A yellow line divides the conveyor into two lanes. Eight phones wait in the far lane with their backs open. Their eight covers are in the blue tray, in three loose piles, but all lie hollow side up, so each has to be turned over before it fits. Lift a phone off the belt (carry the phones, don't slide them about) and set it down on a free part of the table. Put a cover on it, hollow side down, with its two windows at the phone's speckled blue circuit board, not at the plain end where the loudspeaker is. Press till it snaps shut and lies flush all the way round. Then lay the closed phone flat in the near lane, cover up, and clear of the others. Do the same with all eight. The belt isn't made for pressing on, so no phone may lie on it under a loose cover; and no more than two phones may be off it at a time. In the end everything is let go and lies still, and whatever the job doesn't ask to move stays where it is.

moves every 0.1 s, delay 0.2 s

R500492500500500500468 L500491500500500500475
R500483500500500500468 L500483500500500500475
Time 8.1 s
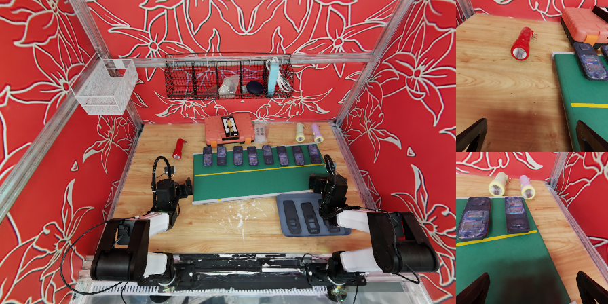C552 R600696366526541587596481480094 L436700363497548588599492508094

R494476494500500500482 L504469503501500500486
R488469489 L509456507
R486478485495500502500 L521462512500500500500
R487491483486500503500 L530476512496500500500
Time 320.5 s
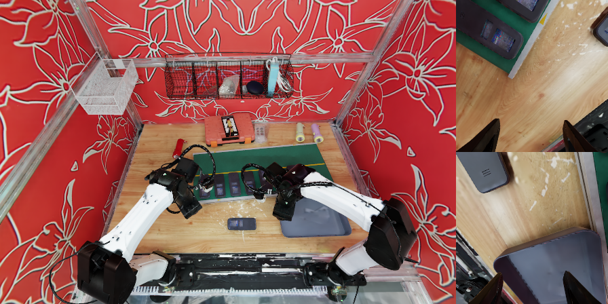C552 R542693323500600497530502595066 L454685327505599515563508423066

R458512496501493499500 L487494499502498497500
R458512495501493499500 L490494499502498497500
R462512495500492499500 L492494499502499497500
R466513496500492499500 L493495498502499497500
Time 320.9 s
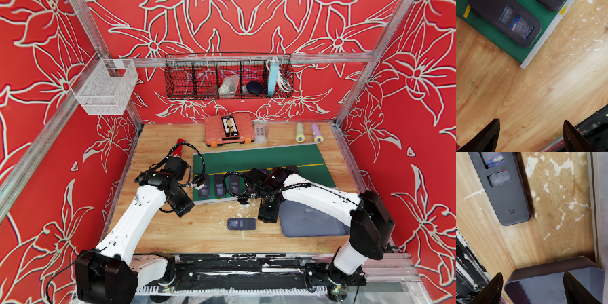C552 R529696322500600498521502598066 L449685328505599516568509427066

R472513497500493498500 L493495498502499497500
R476513497500494498500 L493495498502499497500
R480512497500495498500 L494494499502499497500
R484512498500495498500 L494494499502499497500
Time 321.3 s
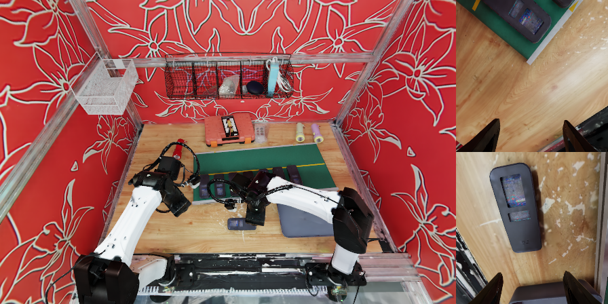C552 R517699320500600498512502599066 L445684329506598517571508430066

R487512498500495498500 L497495499
R489513498500495498500 L500495498
R491512498500495498500 L502495498502502498500
R492512498500494498500 L502495498502502498500
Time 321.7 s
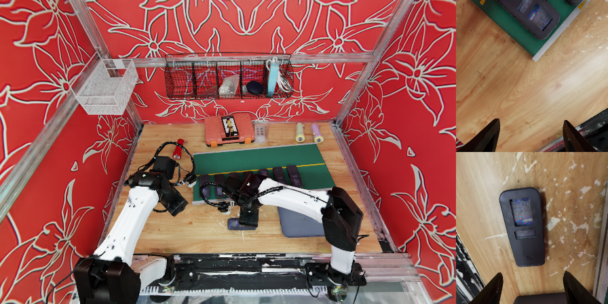C552 R512700320500600498508502600066 L443684329506598518573508432066

R492511499500494498500 L502495498
R492511499500494498500 L502496498
R492512499500495498500 L502496498
R493512498500495498500 L501498499
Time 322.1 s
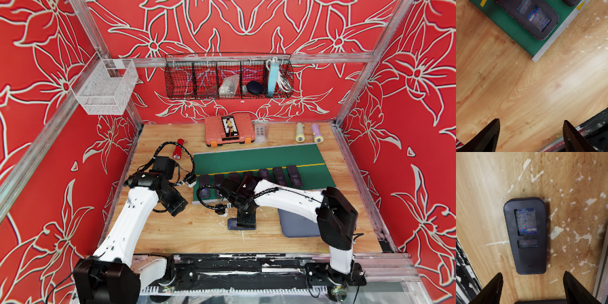C552 R510702320500600498504502600066 L444683329507598519572508431066

R495510498500496498500
R497509499500497498500
R498507499
R499507499
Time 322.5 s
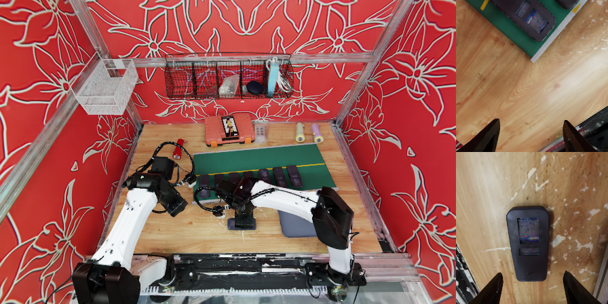C552 R508703319500600498501502600066 L444683328508598519571508431066

R500507499
R500508499
R500507499
R500504500
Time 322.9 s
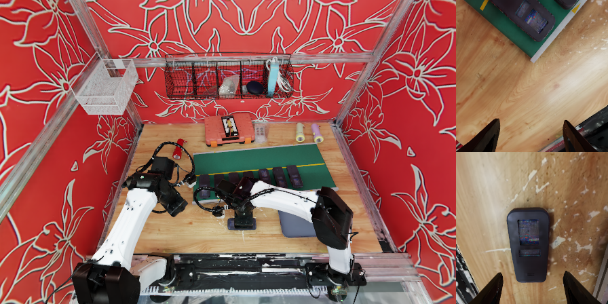C552 R508704319501600498500502600066 L444683328508598519571508430066

hold
hold
hold
R500504501
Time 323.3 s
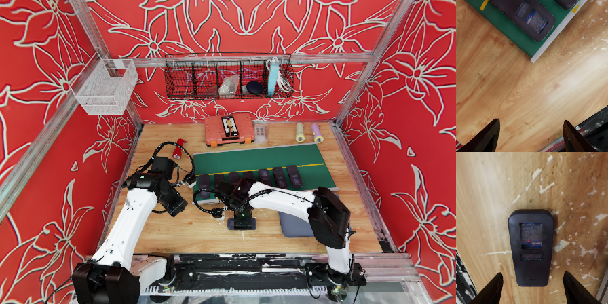C552 R508705319502600497499503600066 L444683328508598519571508430066

R499508500501500501500
R499511500
R501513499
R503514497
R503515497499499499500
R503515497
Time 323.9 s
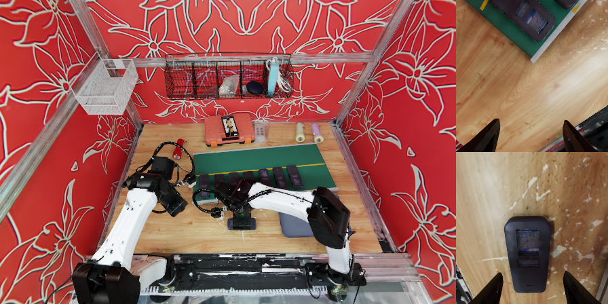C552 R506707320499600499499501600066 L444683328508598519571508430066

R503515497
R503514497
R504514496
R505512496
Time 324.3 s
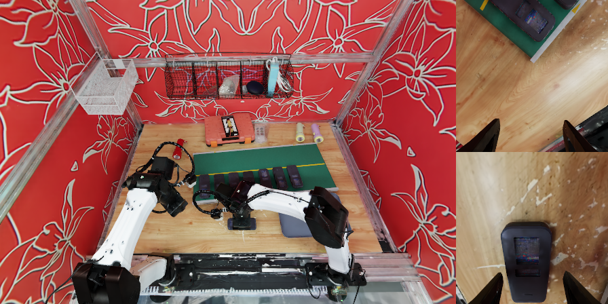C552 R506709320499600499498501600066 L444683328508598519571508430066

R505509496
R505507496
R505507496
R506506496
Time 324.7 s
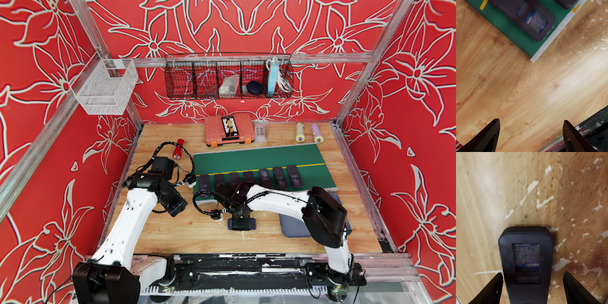C552 R505711320499600499498501600066 L444683328508598519571508430066

R506506496
R505506496
R503504498
R502502499
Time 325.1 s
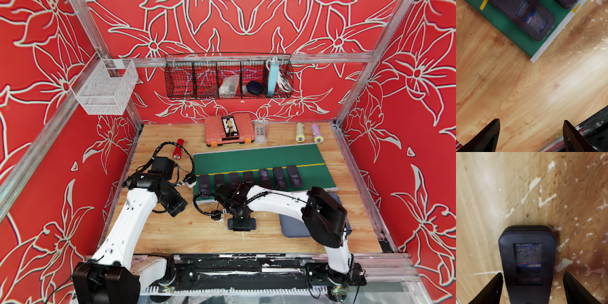C552 R506712319500600499498501600066 L444683328508598519571508430066

hold
hold
hold
hold
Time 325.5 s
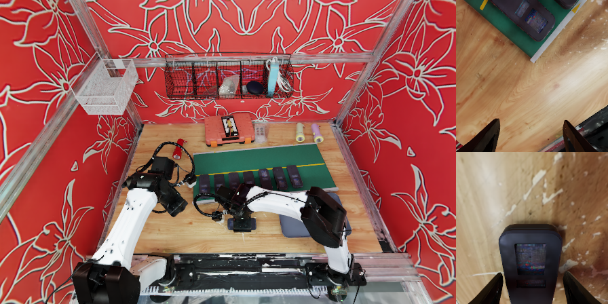C552 R507713319501600498498502600066 L444683328508598519571508430066

R500499500501500501460
R500499500501500501460
R500498501501500501460
R499498501501500501460
R499498501501500501460
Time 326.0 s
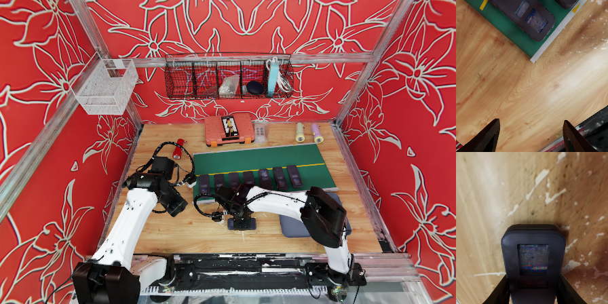C552 R507713318501600498498502600047 L444683328508598519571508430066

R500498501501500501460
hold
R499498501
R500490501501502500490
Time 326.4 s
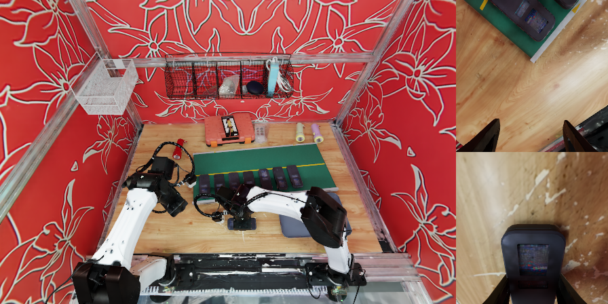C552 R507713318500600498498502600047 L444683328508598519571508430066

R500482501501504500490
R500468501500506500490
R500454501500509500490
R503445504500510501490
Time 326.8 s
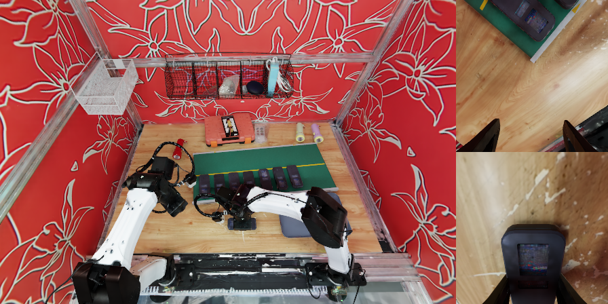C552 R507712318501600498499502600047 L444683328508598519571508430066

R510443506500512502490
R521454509499515501490
R529465512498518499490
R535476518498522499490
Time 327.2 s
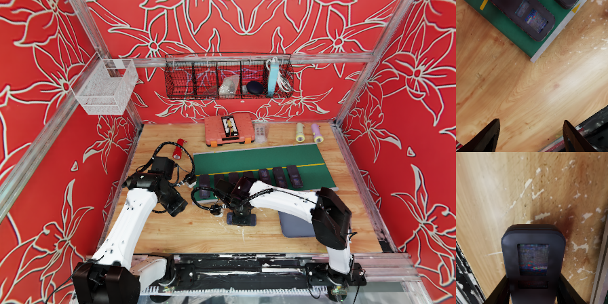C552 R507699320499600500507500600047 L444683328508598519571508430066

R537482521498523500490
R538486521499523501490
R540489520499521500490
R539491520499520500490
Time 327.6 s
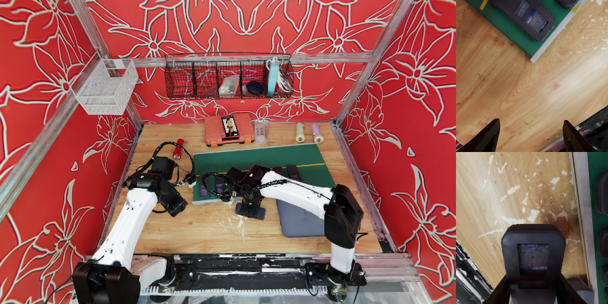C552 R518695327501600499528501596047 L444683328508598519571508430066

R537491521499520501490
R538491521499520501490
R537491522499519501490
R537491522499519502490
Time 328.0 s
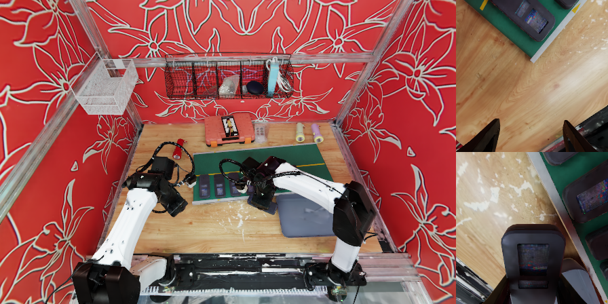C552 R530695334501600498547501588047 L444683328508598519571508430066

R537492521499519502490
R537492519499519501490
R536491520500518501490
R535491520500518501490
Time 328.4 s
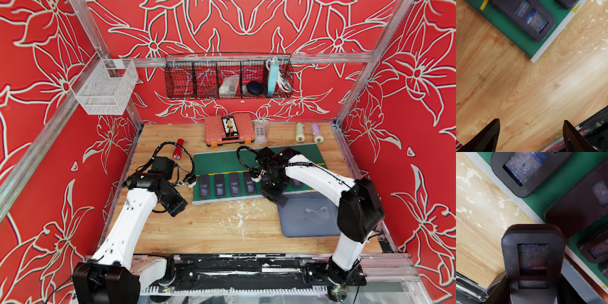C552 R541694342501600498561501579047 L444683328508598519571508430066

R536491520500519502490
R536491521500519502490
R536491522499519502490
R534491524499518502490
